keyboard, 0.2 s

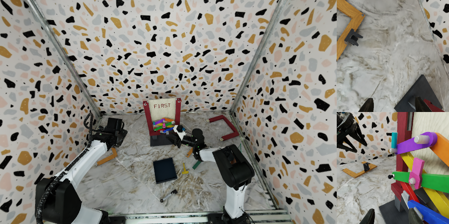R -12 697 459, -92 6 39, 39 -1 92, 40. L -305 687 449, -14 79 60, 44 -49 75, 47. Camera 865, -2 73 68, 100 2 0

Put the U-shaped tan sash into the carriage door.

L> a28 f8 w4 k6 q11 l8
